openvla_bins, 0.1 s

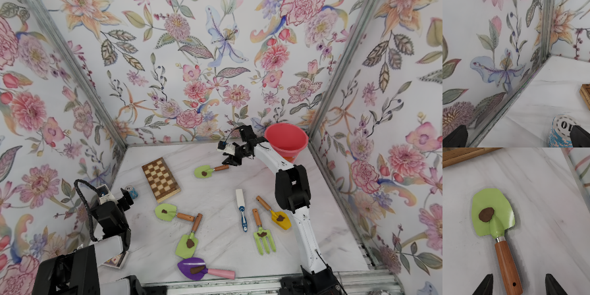R 19 57 943, -71 32 63, 10 -84 54, 48. L -465 206 769, -59 -42 69, 80 -40 45, 94. Camera 822, -3 -68 -73

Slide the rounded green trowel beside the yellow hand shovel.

128 128 128 127 128 128 131 128 128 128 128 128 128 255
